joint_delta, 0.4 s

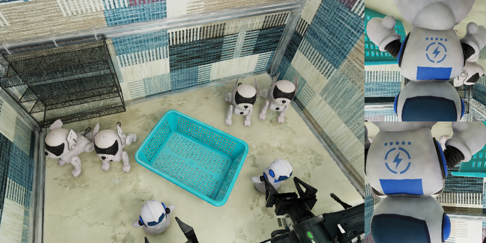R joints 89 75 38 -82 69 -57, 163 -190 148, 92 -20 -33, 23 97 4, 91. L joints -93 73 38 -87 -64 52, 147 196 146, 90 19 -39, -22 97 -4, 91. Camera 35 182 823, 54 -19 -82, -32 -95 1

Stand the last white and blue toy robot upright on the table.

R532529514423451575501 L500500500500500500501
